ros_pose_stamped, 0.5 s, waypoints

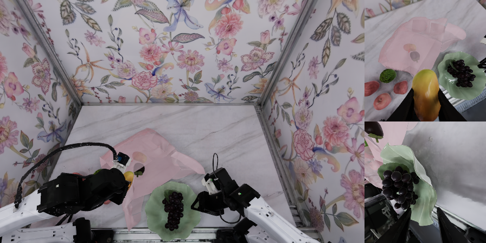R 100 -130 78, 0 62 -79, -3 -79 -62, 48. L 147 136 223, 57 -26 -78, -42 -91 0, 37. Camera -127 -62 884, 64 -1 -77, 0 -100 1
right_pose: {position: {x: 0.1003, y: -0.1303, z: 0.0776}, orientation: {x: -0.946, y: 0.013, z: 0.002, w: 0.325}}
right_gripper: {position: 0.0476}
left_pose: {position: {x: 0.1472, y: 0.1361, z: 0.2234}, orientation: {x: 0.921, y: -0.204, z: 0.325, w: 0.070}}
left_gripper: {position: 0.0368}

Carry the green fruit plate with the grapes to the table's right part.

right_pose: {position: {x: 0.1018, y: -0.1274, z: 0.0616}, orientation: {x: -0.948, y: 0.014, z: 0.001, w: 0.317}}
right_gripper: {position: 0.0269}
left_pose: {position: {x: 0.1474, y: 0.1363, z: 0.2235}, orientation: {x: 0.921, y: -0.204, z: 0.325, w: 0.069}}
left_gripper: {position: 0.0325}
